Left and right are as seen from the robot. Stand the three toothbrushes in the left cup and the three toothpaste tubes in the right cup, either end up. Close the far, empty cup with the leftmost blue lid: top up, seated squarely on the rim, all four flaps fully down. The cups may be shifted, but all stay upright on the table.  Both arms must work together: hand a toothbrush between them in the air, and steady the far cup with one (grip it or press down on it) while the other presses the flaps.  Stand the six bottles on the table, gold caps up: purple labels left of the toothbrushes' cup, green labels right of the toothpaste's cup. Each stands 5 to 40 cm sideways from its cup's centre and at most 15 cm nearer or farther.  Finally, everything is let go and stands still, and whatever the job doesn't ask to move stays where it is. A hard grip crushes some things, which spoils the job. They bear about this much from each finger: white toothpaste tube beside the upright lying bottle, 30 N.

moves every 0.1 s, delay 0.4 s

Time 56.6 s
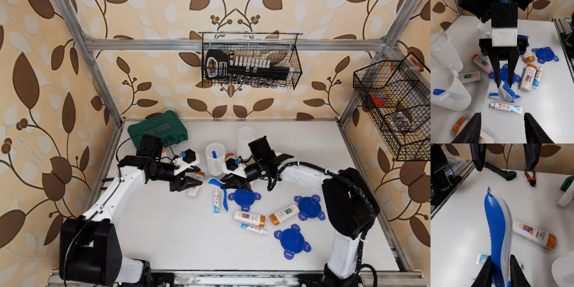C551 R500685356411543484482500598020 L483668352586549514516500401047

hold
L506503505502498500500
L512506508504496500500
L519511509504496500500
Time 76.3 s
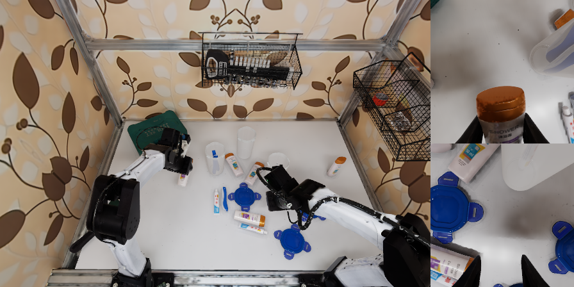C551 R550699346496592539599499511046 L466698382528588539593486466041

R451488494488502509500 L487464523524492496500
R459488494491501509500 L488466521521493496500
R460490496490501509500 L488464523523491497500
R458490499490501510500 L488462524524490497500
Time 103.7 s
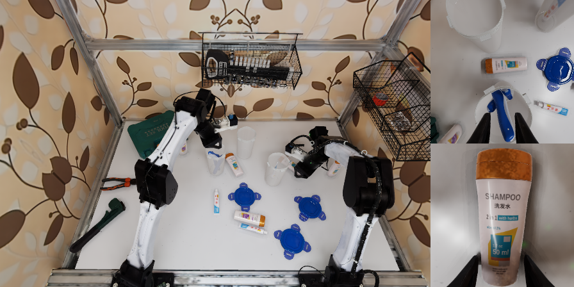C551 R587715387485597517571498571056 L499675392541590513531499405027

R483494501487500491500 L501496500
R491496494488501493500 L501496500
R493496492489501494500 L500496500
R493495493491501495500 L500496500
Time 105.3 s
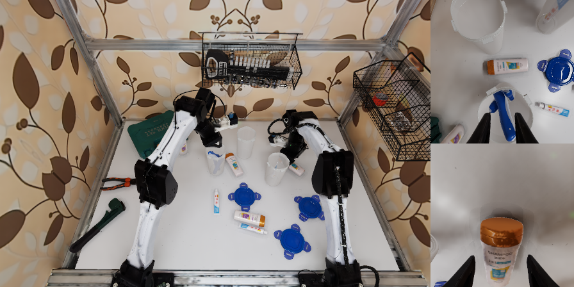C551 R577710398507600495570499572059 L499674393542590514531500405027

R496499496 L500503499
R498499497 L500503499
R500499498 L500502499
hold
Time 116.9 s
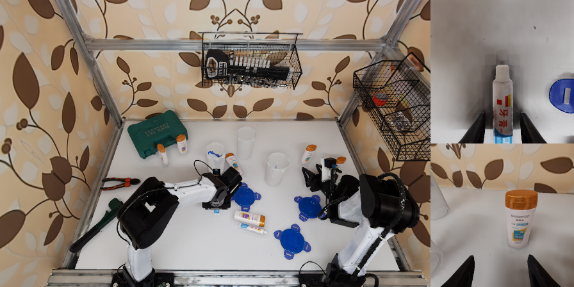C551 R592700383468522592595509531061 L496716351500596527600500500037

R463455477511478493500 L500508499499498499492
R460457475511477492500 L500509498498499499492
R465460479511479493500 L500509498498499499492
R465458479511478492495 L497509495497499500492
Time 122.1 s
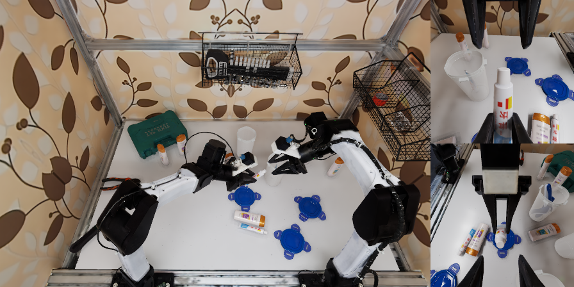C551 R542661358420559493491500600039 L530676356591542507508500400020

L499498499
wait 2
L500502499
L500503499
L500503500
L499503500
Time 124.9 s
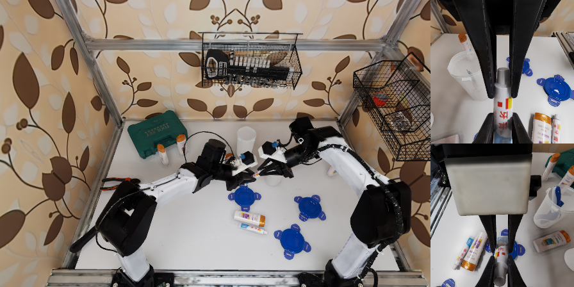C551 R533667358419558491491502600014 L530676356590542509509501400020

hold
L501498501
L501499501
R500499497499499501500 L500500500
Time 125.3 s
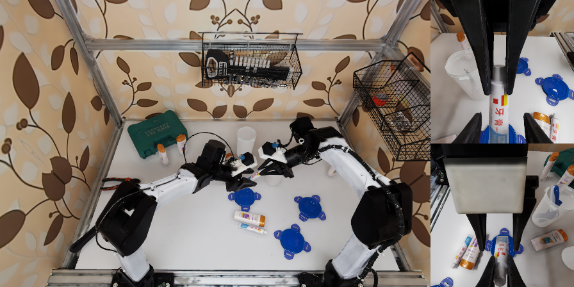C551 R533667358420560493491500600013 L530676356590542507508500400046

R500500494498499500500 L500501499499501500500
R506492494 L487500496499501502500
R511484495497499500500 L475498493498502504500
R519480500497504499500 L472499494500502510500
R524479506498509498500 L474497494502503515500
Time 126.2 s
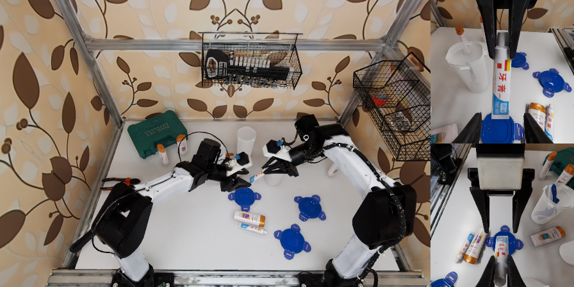C551 R537664358420560494493501600013 L524677355588547505507498400046

R522490525494513488500 L493536482495505527500
R518496523493511490500 L494531487496504524500
R520500524492512488500 L494529485497505525509
R523503525491514486500 L493529484497505526509
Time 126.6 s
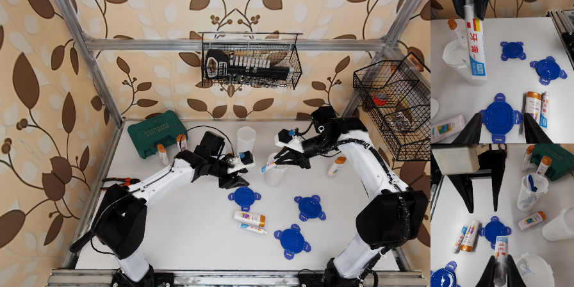C551 R547657364424565506507498600013 L523674353581559502501502400046

R523504526492515484500 L497530482498507528505
R523508523492516483500 L498532479497508529500
R517512513492512488500 L497533479498508530508
R511513507493508492500 L495532480498508530508
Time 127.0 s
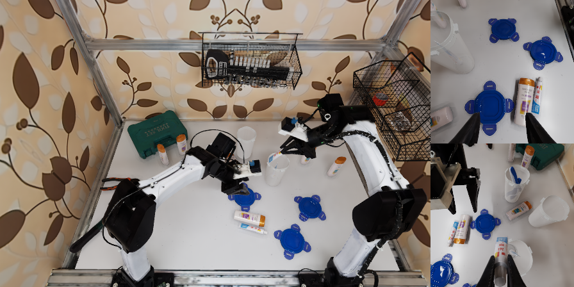C551 R552652371432572513516497599013 L524681349567574495495498400052

R506512504494505496500 L493532480498508530505
R503510504495503497500 L492531481498508530500
R502509505495503498500 L488524486499506524500
R501508505496502499500 L487522488499505522500
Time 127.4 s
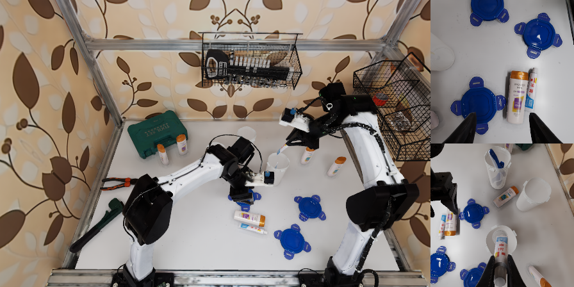C551 R557651377444580519527496596013 L528688343548587488487494401060

R501507505497502499500 L486519489499505521500
R500505503 L490517491499505520500
L489517490499505518500
L487516490498504517500
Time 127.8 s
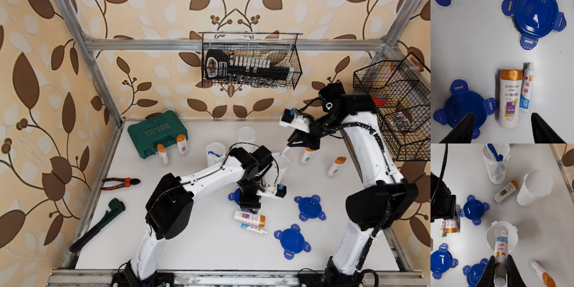C551 R558652377446582518529498596013 L531695338528595484480489403063

L485514492498504516500
L487513495499504516500
L487513494499505516500
L487514492499505516500
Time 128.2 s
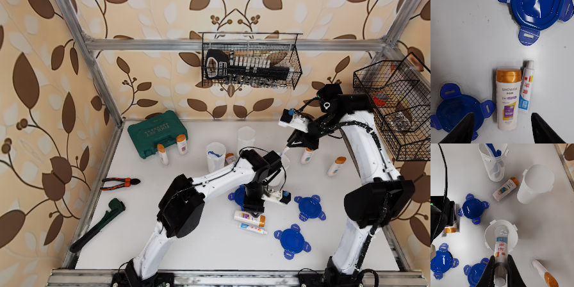C551 R559654378447583517531500595013 L532699337516597483478487403063

L486512492499504515500
L485509494499503512500
L485506496499502510500
L485504497499502509500
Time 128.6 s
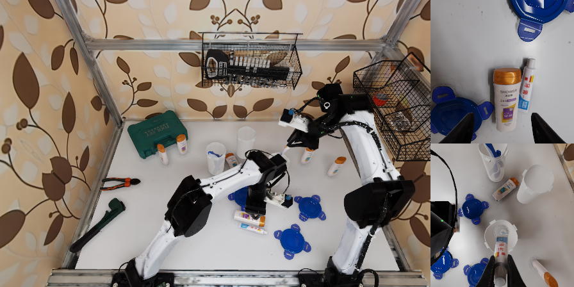C551 R559654378447583517531500595013 L533702336507598483476485404063

L487504497499502508500
L487504497499502508500
L489505497499501507500
L492503497499501505500
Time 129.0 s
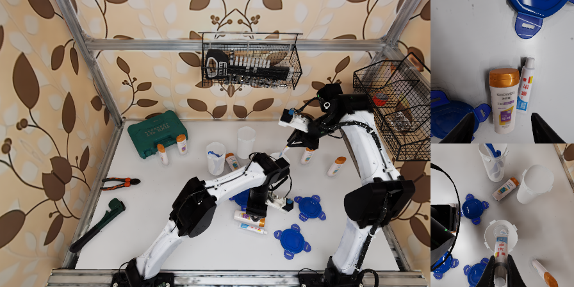C551 R559654378447583517531500595013 L532703335502598482475483404063

L496501498
hold
hold
hold
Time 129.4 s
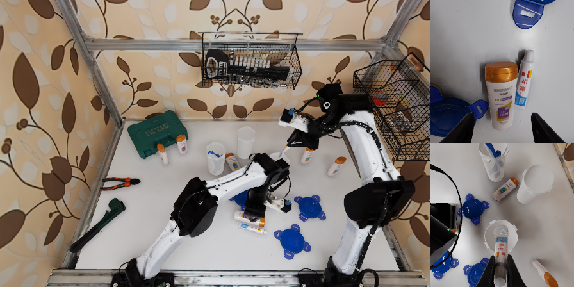C551 R559654378447583517531500595013 L530704335496598482476481405063

hold
hold
hold
L503509501500499498495
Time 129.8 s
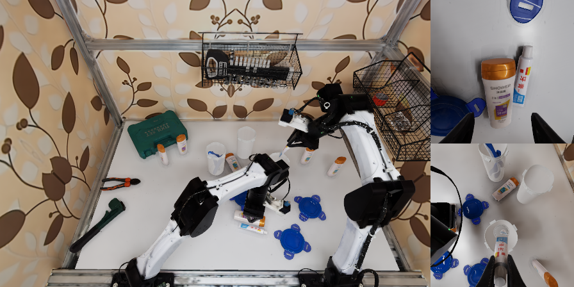C551 R559654378447583517531500595013 L529705335494598481475480405063

L505519502499498497495
L503525501499498497495
L501525500
L501522499499499498500
L502519500
L503515500
L501515499499498499500
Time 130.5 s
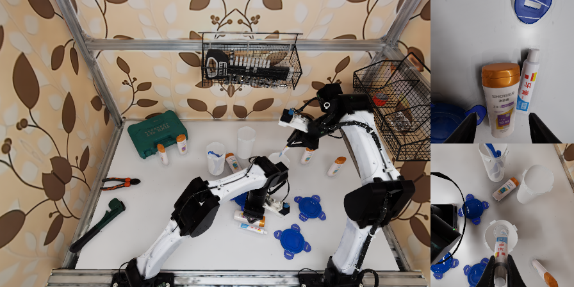C551 R559654378447583517531500595013 L529709335494598481475481405057

L500512499498498499495
L499512499498498500495
L498512498498498501492
L497511497497498501492
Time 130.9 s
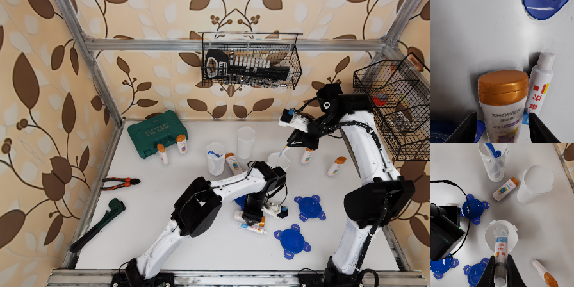C551 R559654378447583517531500595013 L529714334495598482475481405057

R501500502 L497509497497498501492
R502499504502501500500 L497508497497498501492
R501511508502502496500 L494508495497498502492
R499523511502502493500 L491507493496498503492
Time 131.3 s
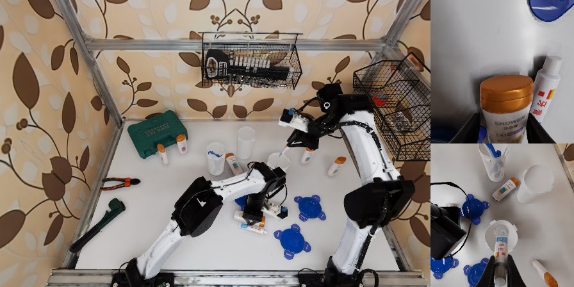C551 R559654378447583517531500595013 L529716335495598482475481405048

R497535511500502490500 L500495497498498499495
R497537510500503489500 L509483501499497495495
R499531510501503490500 L513477504500496492506
R499534508501503490500 L512470505503494486500
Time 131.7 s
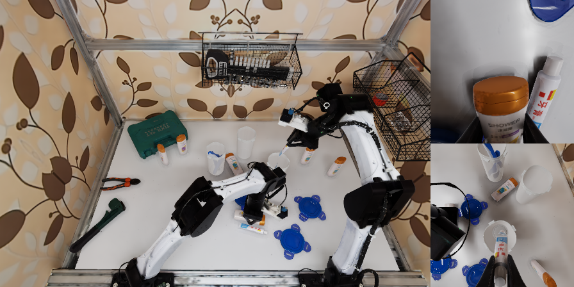C551 R558655379448584518531499595013 L529716335495598482475481405041

R498538507500503490500 L508467504505492481500
R499532505499503492500 L505467503505493482500
R499528505499503492500 L507458510508492476500
R499527506499502493500 L509457515510491472500
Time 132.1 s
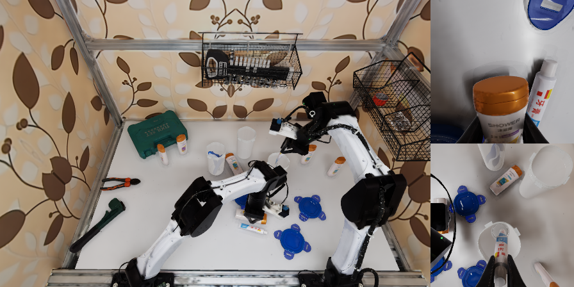C551 R556666380456589515530499595013 L531714335498598482475482405041

R499532504498502493500 L502460515510490470500
R498535502497502493500 L501459517511490469500
R499533501497502493500 L502459521512490467500
R499530502497502493500 L502459522513491465500
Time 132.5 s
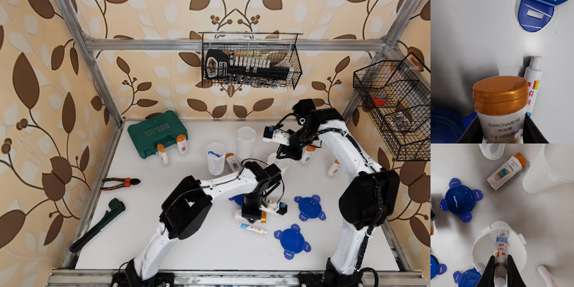C551 R554675380462592514530498595013 L529709334510598485479488403041

R501520501497502495514 L499459524513491465500
R502513499498501496512 L498459525513492465500
R505508496497501497508 L496457527513493464500
R505507494496501497500 L494456527514494464500
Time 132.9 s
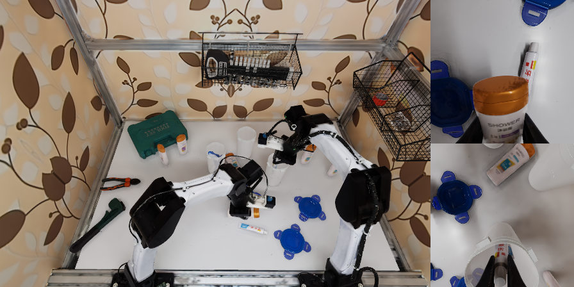C551 R552683380467594511530499596013 L522704336531595494487498401041

R505496497498501498500 L490456527514495464500
R504484500500501498500 L488454527515495464500
R504472501 L485453529515496464500
R505466500 L483452529516496464500
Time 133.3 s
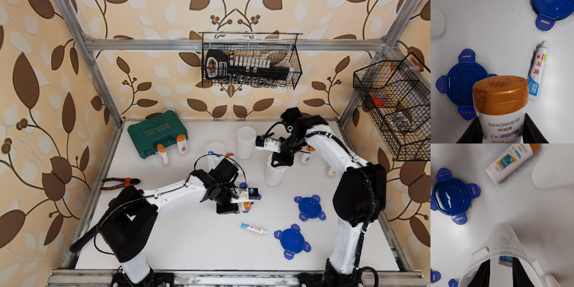C551 R551686380469595510530500596025 L515699340553585505499507400041

R505467503501507500500 L481452531516497465500
R505471506503513501500 L480453530516497467500
R505482506502513501500 L488455523515500473500
R500485502504515503500 L487456523514500474500
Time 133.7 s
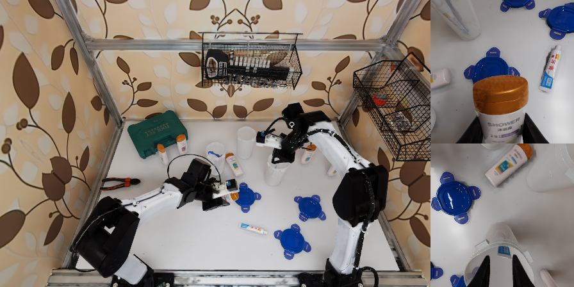C551 R551679381469594512530498595025 L505696347572568517512512401041

R495482498507516505500 L484458524512500474500
R494481496509515505500 L483464521510500477500
R489480495512516506500 L479470525509499479500
R486482497513517506500 L480470526510500480500
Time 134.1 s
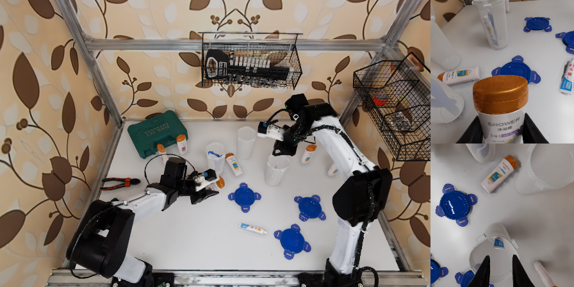C551 R551671383468593517537496593025 L496691356583548528525513404041

R485487497513518506500 L479470529511499481500
R482490499513518507510 L478472533510497482500
R481492501513519508510 L480470536511497483500
R481493502514519508506 L481468540512497484500
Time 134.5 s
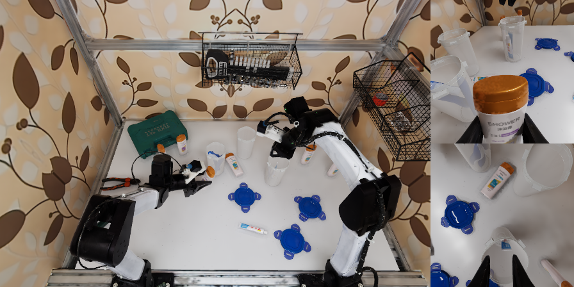C551 R548669380467591525548494587025 L489687364589531534533510406041

R485491505513517507500 L485467533513497487500
R484492507513517508511 L487471533512497488500
R482494508513519510511 L489476534510496488500
R479498506513520511506 L487483541508495488500
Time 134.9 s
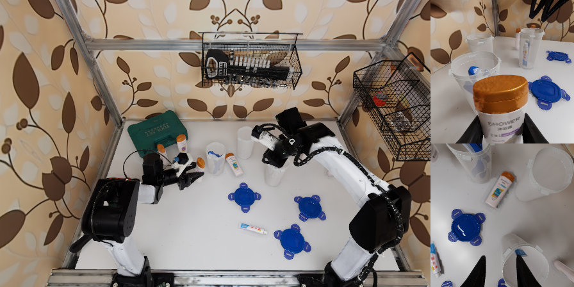C551 R541671375466588535559491580034 L481688375590519540540502409041

R485494507511516509500 L489483530508495491500
R485497514512517511514 L491490526509496494500
R484502518512519512514 L494496525511497496500
R483509517511519512508 L495504528511497497500
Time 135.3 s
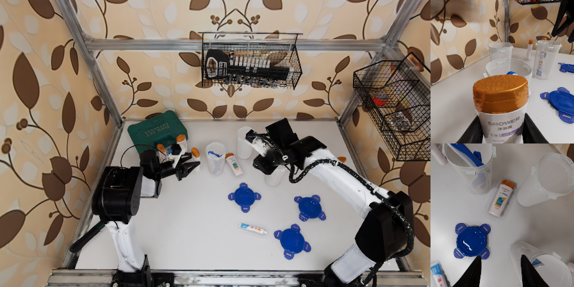C551 R534674372467584544569490571045 L477687386589508545545498411041

R482515519510517511500 L495511520509497498500
R485522526509516510500 L495510512508497499500
R489530528507515509500 L496506509510498500500
R493533527506514507500 L496504508510498500500
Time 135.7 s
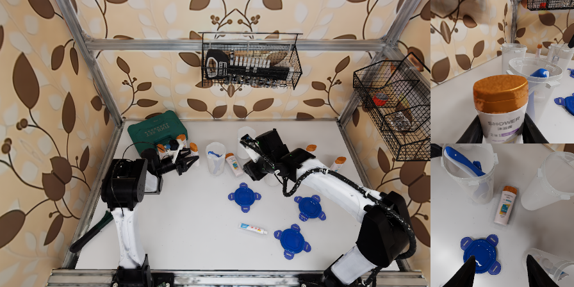C551 R527679372467579551578492562059 L476691395588503547547495412041

R495527525506512506500 L496502507510498500500
R496520524507511506500 L496506504507498500500
R497515521507510505500 L495510503504497500500
R499509517506508504500 L495511502502497500500
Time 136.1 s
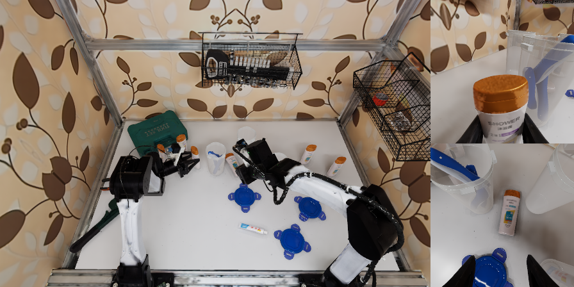C551 R522689375468576557585496553059 L476701398588503547547494412041

R500508515506507503500 L495511502
R501507513505506503500 L495511502498497499500
R502509511505506502500 L495511502497497499500
R503510510504506501500 L495510502496497500500
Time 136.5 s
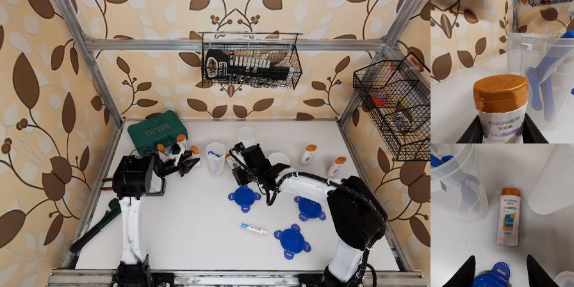C551 R520698379470575559588499547059 L476701399588499547547501412041

R504509509504506501500 L495511501496497500500
R504508509504506501500 L495511501495497500500
R504508509504506501500 L496510501495497500500
R504507508503506501500 L496510501495497500500
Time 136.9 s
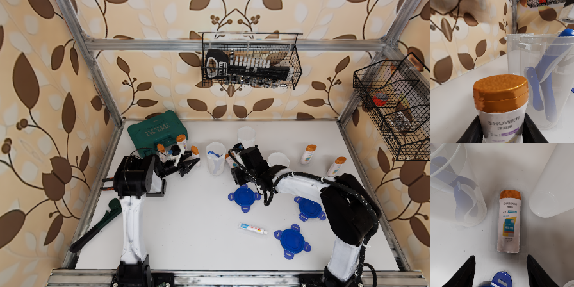C551 R519700381470573561590500544059 L476701399588498547547504412041

R504505507503505501500 L496510501496497500500
R504502506503504501500 L496510501496497500500
R504500506504504500500 L496510501496497500500
R504500506504504500500 L496510501496497500500
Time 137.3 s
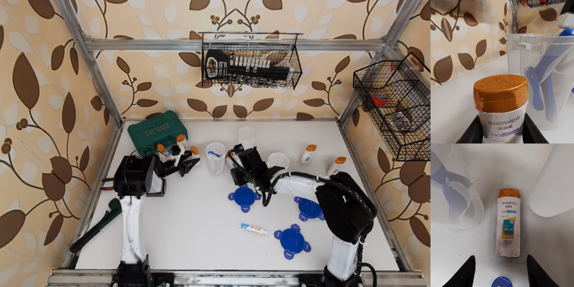C551 R519703382471573562591500542059 L476701399588498547547504412041

R505500506504504500500 L496510501496497500500
R504501505503503500500 L496510501496498500500
R503501503 L496510501496497500500
R502500502 L496510501496498500500
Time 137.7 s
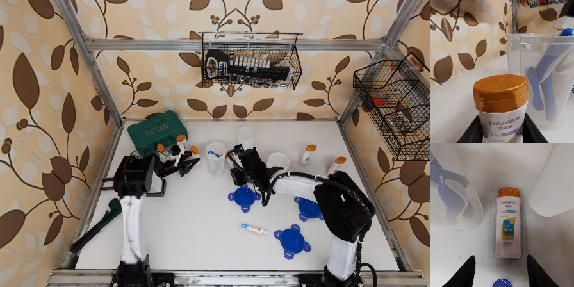C551 R519704383471573562591501542059 L476701399588498547547504412041

L496510501496498500500
L496510501496497500500
L496510501495497500500
L496510501495498500500
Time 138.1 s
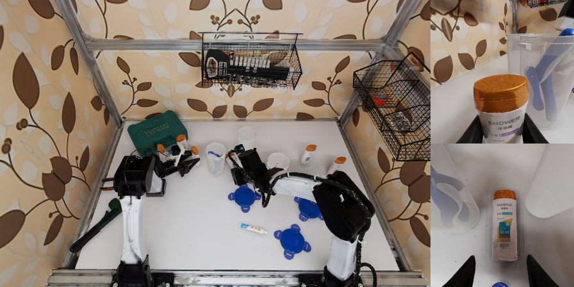C551 R520704384473571565592500539059 L476701399588497547547504412041

R498504505500500501500 L496509501495498500514
R496508511501501501500 L496509501495498500509
R496514512 L496502500497498500517
R495514512 L500485500504500500511
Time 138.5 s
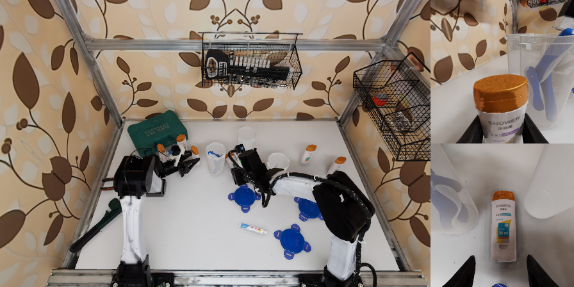C551 R520704384473571565592499539059 L476701399588497547547504412041

R495510511503500502500 L493474495508501500507
R496507510503500503500 L485469491509502500500
R497506508503500503500 L477466487509501500500
R500508505 L474464486509502500500
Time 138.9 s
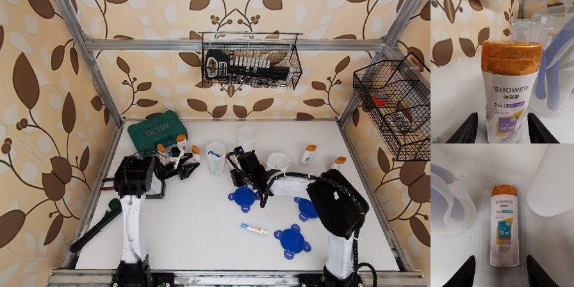C551 R520709384474572564592499539059 L474708399587503549550494413058

R501510502500500500494 L486464489510504500500
R501510501500500500494 L498464493512505500500
R501507501499500500488 L506466496512506501500
R502506500499500499488 L507466497512506501500
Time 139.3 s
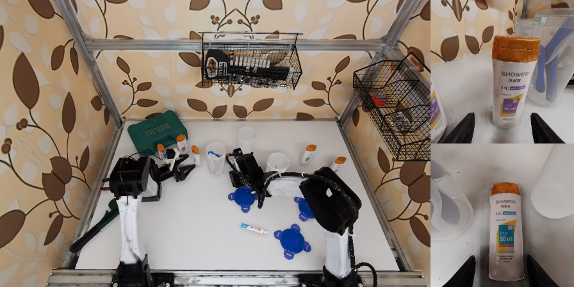C551 R519713386473570566592500539059 L468708396585504553553492415062

R504509497497500498488 L507466497513505501500
R505512495496500497488 L507466498513505501500
R505497496496500497488 L506470498512504501500
R504482496496500497488 L505479498509503501500
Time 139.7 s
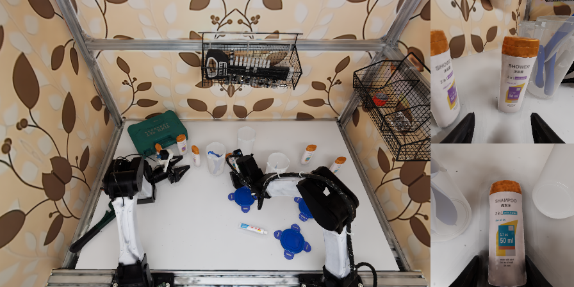C551 R518715387472570566592500538047 L463707395584504554554490416062

R504481497496500497494 L503490499505502500500
R505470493499500501494 L501498500
R505459491504501505494
R508454481507502508504 L500503501
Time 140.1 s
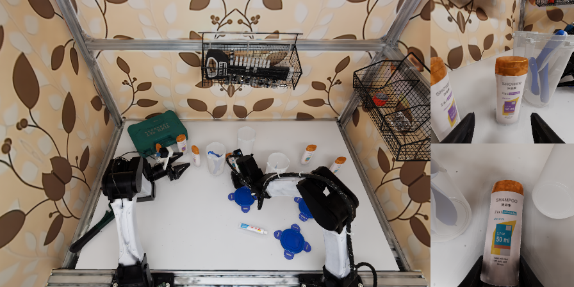C551 R518715387473570566592500538038 L465700395586501551551498414062

R510453474509502510500 L499503501
R508460478509502509500 L499503501
R504466476509502509500 L499504501
R502469473509503509500 L499504501
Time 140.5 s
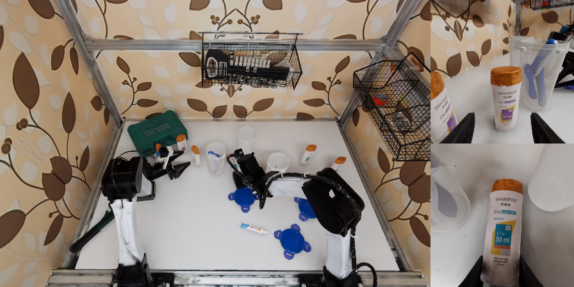C551 R521712383474572564593500538037 L465698394587499549550501413062

R504472469508504508500 L499503501
R501474467508504508500 L499503501
R498477468508505508500 L499503501
R497482466508506508500 L500503501
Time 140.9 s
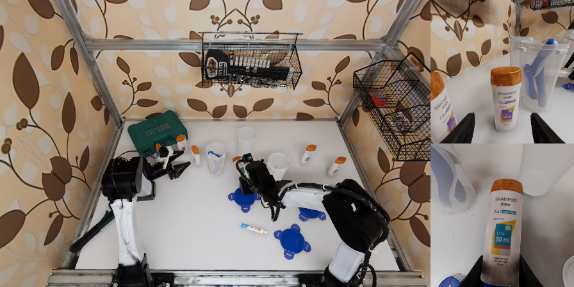C551 R526706373472569567593503536037 L465698394587499549549501413062

R498483478506505507500 L500504501
R494486480505505505500 L500504500
R489489479505505504500 L500503500
R485495470504504503500
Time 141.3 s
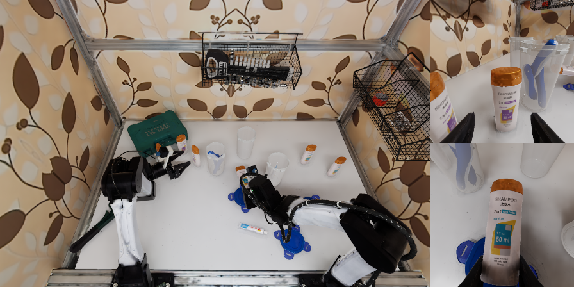C551 R527704359472566569594504534037 L465698394587499549549501413062

R489495476503503503500
R488496480501504501500
R484498481500504499500
R477503475499503496500
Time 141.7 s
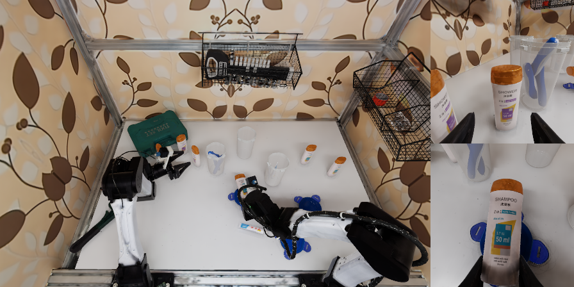C551 R525705350472565571594505533037 L465699394587499549549501413062

R478501481499502497500
R476498486499501497500
R473496489498501496500
R471494490498500496500
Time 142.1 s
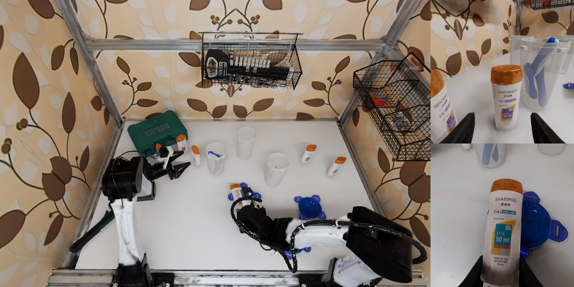C551 R520708340472566570594504534037 L465699394587499549549501413062

R473497492499498497500
R481501496499499498500
R489508501
R491511502501500500500
